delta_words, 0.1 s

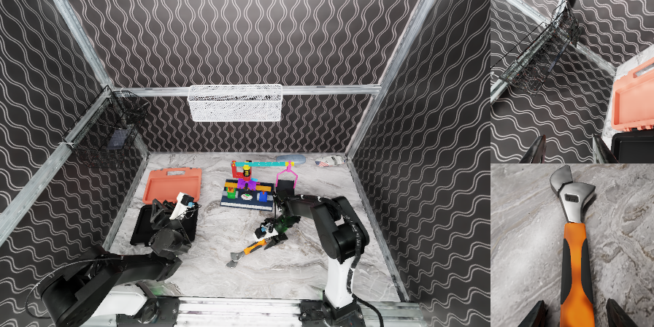R 51 852 322, -63 72 -30, -47 -4 88, 54. L -319 649 384, -57 -8 82, 43 83 37, 44. Camera 870, -2 75 66, 100 3 0

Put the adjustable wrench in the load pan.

R left 5 down 5 near 2 tipnear 1 open 1 L right 0 tipaway 0
